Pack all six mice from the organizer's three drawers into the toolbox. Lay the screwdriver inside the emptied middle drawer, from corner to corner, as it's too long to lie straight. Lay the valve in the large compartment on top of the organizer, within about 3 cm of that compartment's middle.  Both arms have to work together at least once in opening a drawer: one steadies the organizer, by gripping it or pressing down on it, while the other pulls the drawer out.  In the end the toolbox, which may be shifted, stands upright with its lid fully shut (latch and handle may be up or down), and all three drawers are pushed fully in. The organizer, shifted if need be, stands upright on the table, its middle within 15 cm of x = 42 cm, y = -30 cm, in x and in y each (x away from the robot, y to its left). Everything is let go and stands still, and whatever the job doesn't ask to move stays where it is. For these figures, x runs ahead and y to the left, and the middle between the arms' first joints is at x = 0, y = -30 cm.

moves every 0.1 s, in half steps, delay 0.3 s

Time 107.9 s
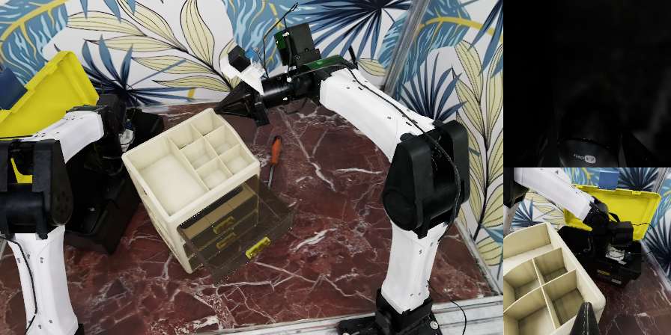C554 R483622376406533491490498599000 L408692386478597513594525478072

R506526505493508489500 L500492500
R506526505493508489500 L500492500
R506526505493508489500 L500492500
R506526505493508489500 L500492500
R506526505493508489500 L500492500
R506526505493508489500 L500492500
R506526505493508489500 L500494500
R506526505493508489500
R506526505493508489500
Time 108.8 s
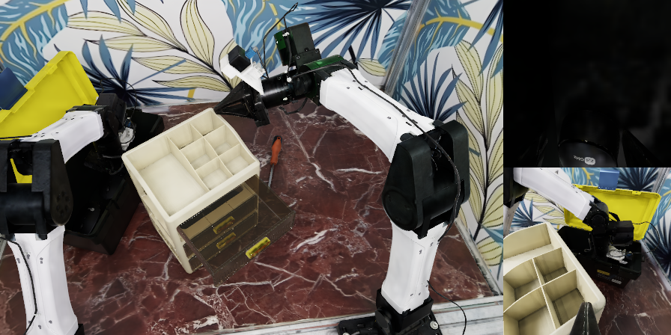C554 R483622376406533491490498599000 L409692387479597515595524478072

R506526505493508489500
R506526505493508489500 L500474502502500502500
R506526505493508489500 L500448502504500502500
R506526505493508489500 L500418502508502501500
R506526505493508489500 L498400500510502501500
R506526505493508489500 L498382498512502501500
R506526505493508489500 L499374494512504503500
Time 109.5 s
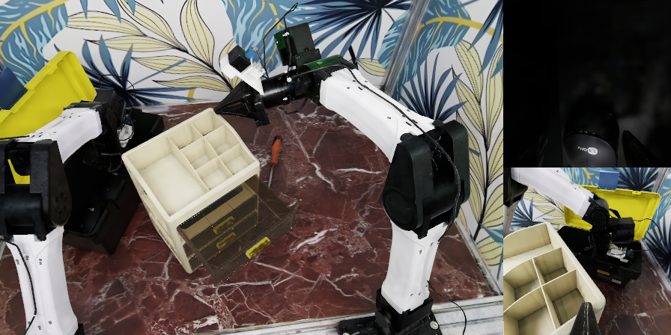C554 R483622376406533491490498599000 L409688387479596517595525479072

R506526505493508489500 L501374490512504503500
R506526505493508489500 L502376486514504504500
R506526505493508489500 L519380472514494504500
R506526505493508489500 L535382458514484504500
R506526505493508489500 L559384440514480502500
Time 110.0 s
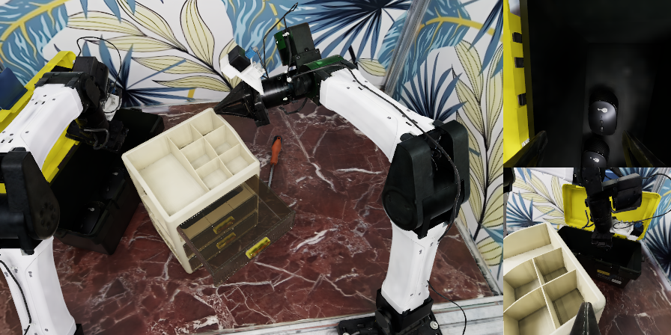C554 R483622376406533491490498599000 L408662389479593529595527482072

R506526505493508489500 L568386429516478500500
R506526505493508489500 L570398419514480498488
R506526505493508489500 L568408419514482498488
R506526505493508489500 L565424421514486500485
R506526505493508489500 L567436423512490501491
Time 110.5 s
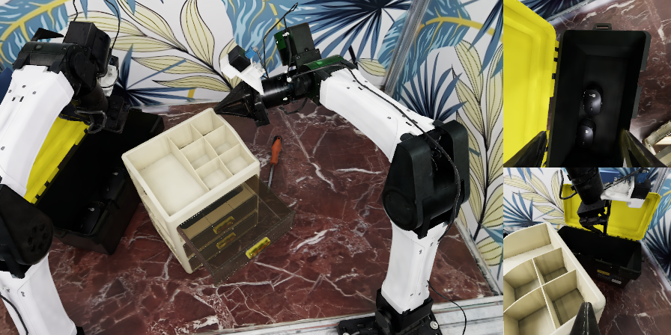C554 R483622376406533491490498599000 L420636381478589541596528490070

R506526505493508489500 L565452427510496503488
R506526505493508489500 L562460431509500505493
R506526505493508489500 L560472430509506509489
R506526505493508489500 L562480431509512511493
R506526505493508489500 L566494429508518515488
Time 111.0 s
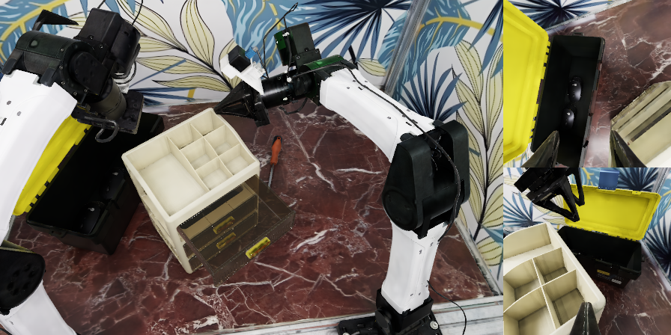C554 R483622376406533491490498599000 L438620365482585550597525493047

R506526505493508489500 L568504429508522517492
R506526505493508489500 L570514432508526521489
R506526505493508489500 L572516436508528521493
R506526505493508489500 L578522432509534525487
R506526505493508489500 L585528427511538529491
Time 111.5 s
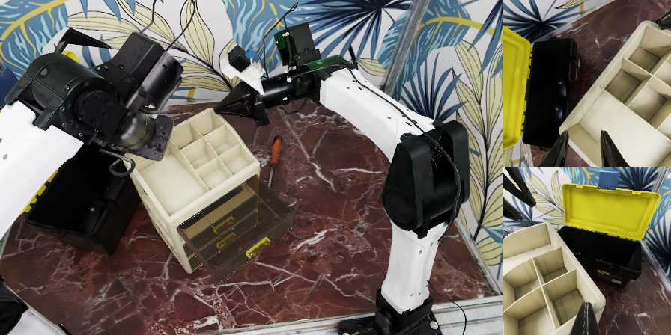C554 R483622376406533491490498599000 L456615348490581558593528478029

R506526505493508489500 L594538420514544534488
R506526505493508489500 L598544419516546538492
R506526505493508489500 L597552423520544540488
R506526505493508489500 L603558429524542541493
R506526505493508489500 L595568442525536543500
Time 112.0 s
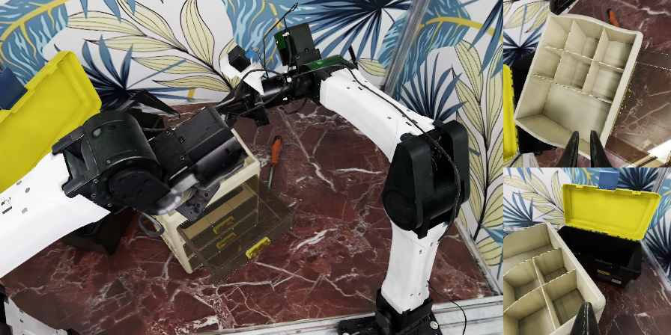C554 R483622376406533491490498599000 L477620327500578563574542448007

R506526505493508489500 L588570452527532541500
R506526505493508489500 L577570462529530542500
R506526505493508489500 L572570466533530542500
R506526505493508489500 L567584473537530550500
R506526505493508489500 L565596479542530557500
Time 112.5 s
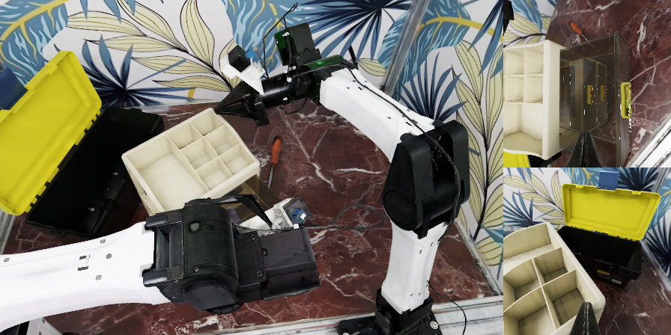C554 R483622376406533491490498599000 L494629312503572569548559435000

R506526505493508489500 L544596501540522557500
R506526505493508489500 L524588519538516555500
R506526505493508489500 L500556536532508540500
R506526505493508489500 L487532545525506529500
R506526505493508489500 L478516550518504518500
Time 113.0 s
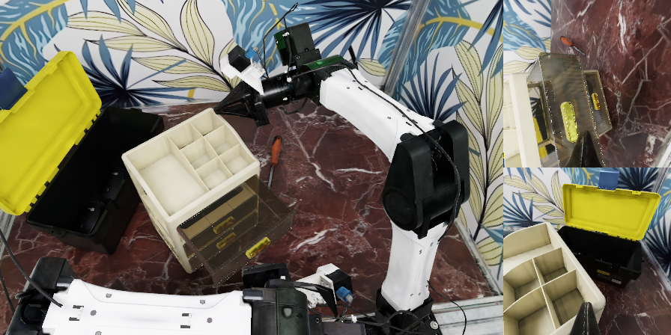C554 R483622376406533491490498599000 L505645305498561579517578440000

R506526505493508489500 L474508551515504514500
R506526505493508489500 L470496553513504508500
R506526505493508489500 L468488553512504503500
R506526505493508489500 L460492564511504505500
R506526505493508489500 L455496573511504507500
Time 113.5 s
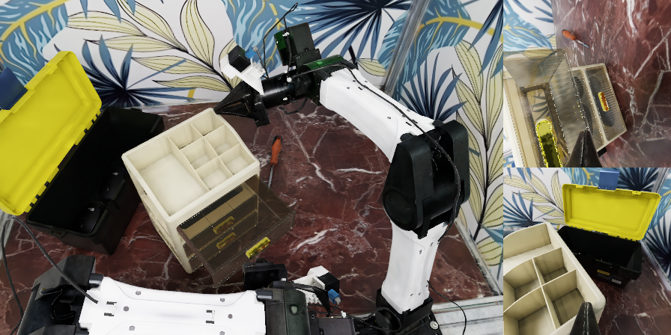C554 R483622376406533491490498599000 L502651312492554584505584446000

R506526505493508489500 L451494579511504507500
R506526505493508489500 L453494579511504507500
R506526505493508489500 L462496568509504507500
R506526505493508489500 L473496557507504507500
R506526505493508489500 L485498543507506505500
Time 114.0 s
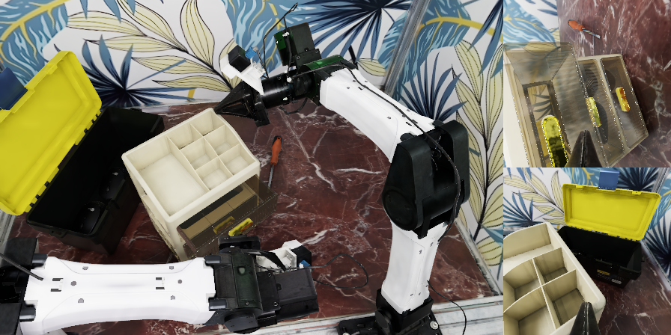C554 R483622376406533491490498599000 L491651324493553584506585447000

R506526505493508489500 L490498535508506503500
R506526505493508489500 L492498531508504501500
R506526505493508489500 L492498531506502501500
R506526505493508489500 L497498526
R506526505493508489500 L502498518
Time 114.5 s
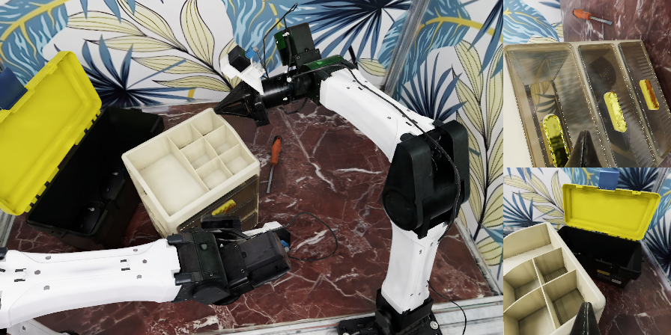C554 R483622376406533491490498599000 L484650333493552585502585448000

R506526505493508489500 L502496514508498501500
R506526505493508489500 L500496514508498499500
R506526505493508489500 L500494514508496499500
R506526505493508489500 L500494514508496499500
R506526505493508489500 L499492512508496499500
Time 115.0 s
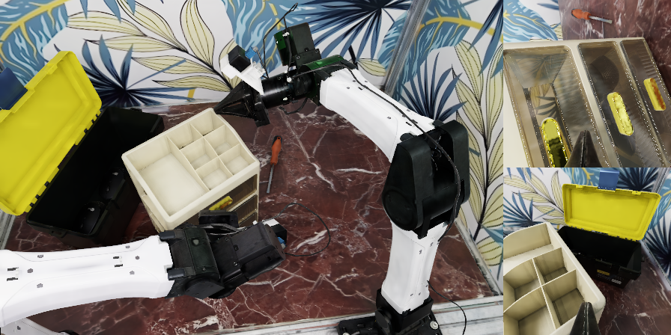C554 R483622376406533491490498599000 L483651335494553585500585447000

R506526505493508489500 L499494510506496499500
R506526505493508489500 L499492510506496499500
R506526503493508489500 L497492508506496501500
R506526503493506489500 L497492508506496501500
R506526503491506489500 L497494508506496501500
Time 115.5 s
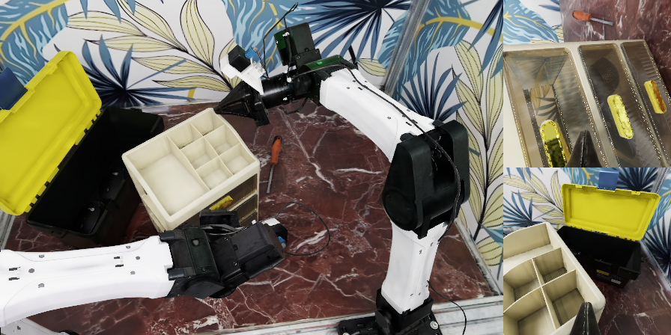C554 R483622376406533491490497599000 L484651335495552585501585448000

R506526503491506487500 L497494506
R506526501491506489500 L497494506
R506526501491506489500 L496494504
R506526501491506489500 L496494504
R506526501491506489500 L498494502
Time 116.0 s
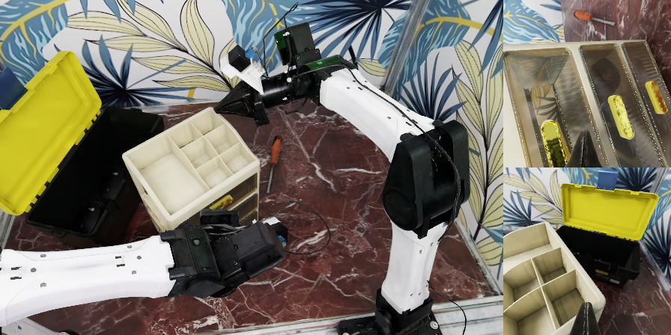C554 R483622377406533492490496599000 L484651336494552585502586448000

R506526499491506489500 L498494502
R506526499491506489500 L498494502
R506526499491506489500 L498494502
R506526499491506489500 L498494502
R506526499491506489500 L498496502
R506526499489506489500 L498496502
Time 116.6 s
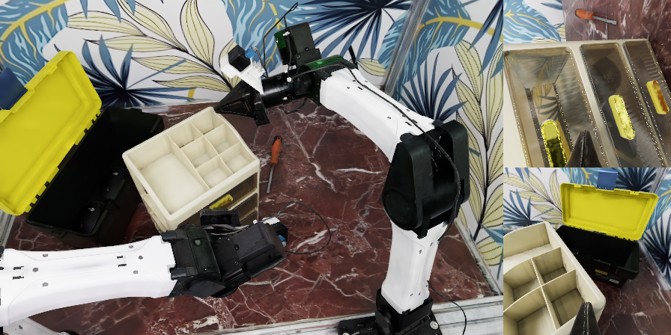C554 R483622377406533492490496599000 L484651336493551586502586449000

R506526499489506489500 L500496500
R506526499489506489500
R506526499489506489500
R506526499489506489500
R506526499489506489500
R506526499489506489500
R506526499489506489500
R506526499489506489500
R506526499489506489500
R506526499489506489500 L510494481
R506526499489506489500 L523490460
R506526499489506489500 L537494442504508504500
R506526499491506489500 L542506428503516508500
R506526499491506489500 L530564427500520518514
R506526499491506489500 L524614430497524524510
R506526499491506489500 L510664449502516520527
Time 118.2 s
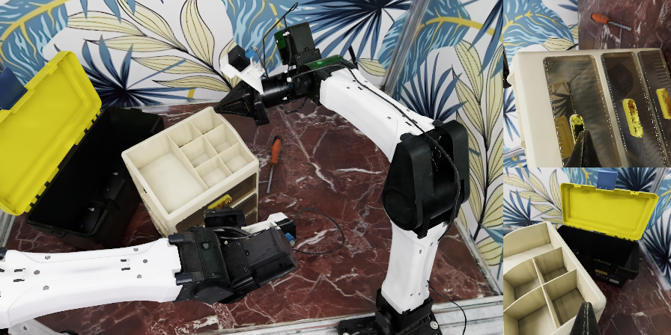C554 R483622377406533492490496599000 L487643334493542591506591459000

R506526499491506489500 L502690466505508513519
R506526499491506489500 L500688482506504505515
R506526499491506489500 L501674488506500497500
R506526499491506489500 L503638490503502490500
R506526499491506489500 L503614490497504490500
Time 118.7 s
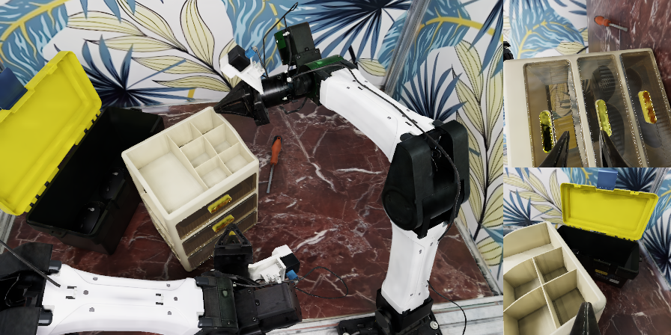C554 R483622377406533492490496599000 L489657328492525597496597475030

R506526499491506489500 L501584488489508493500
R506526499491506489500 L504568484484510500500
R506526499491506489500 L502562484479512506500
R506526499491506489500 L500566482475514511500
R506526499491506489500 L500568482472516513500
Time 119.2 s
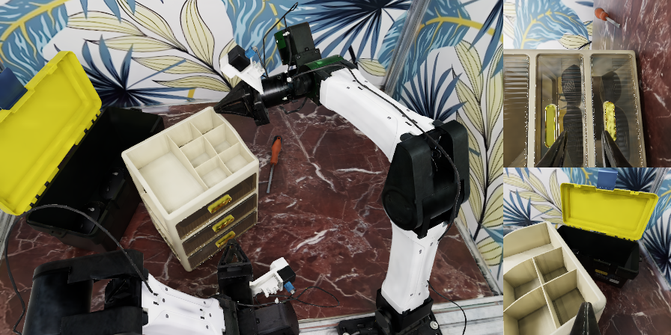C554 R483622377406533492490496599000 L488671329487511599505599489033

R506526499491506489500 L500570482472516513500
R506526499491506489500 L500568484472516513500
R506526499489506489500 L504560486475514509500
R506526499491506489500 L509544489477512503500
R506526499491506489500 L513532491480510502500
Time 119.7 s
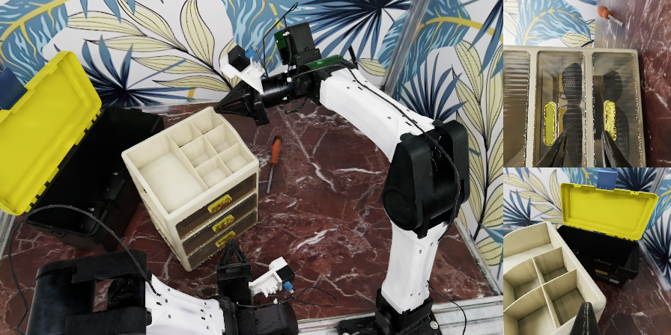C554 R483622377406533492490496599000 L487673328487510599504599490033

R506526499491506489500 L511526493484508500500
R506526499489506489500 L509520495488506501500
R506526499491506489500 L506512497492504499500
R506526499491506489500 L502506498
R506526499491506489500
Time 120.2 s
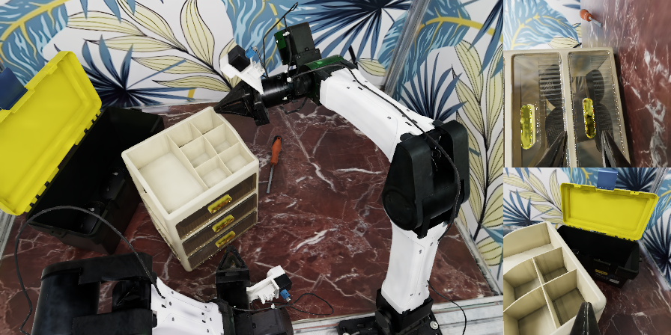C554 R483622377406533492490496599000 L488678327490518598500598482033

R506526499491506489500
R506526499489506489500
R506526499491506489500
R506526499491506489500
R506526499491506489500 L492498517
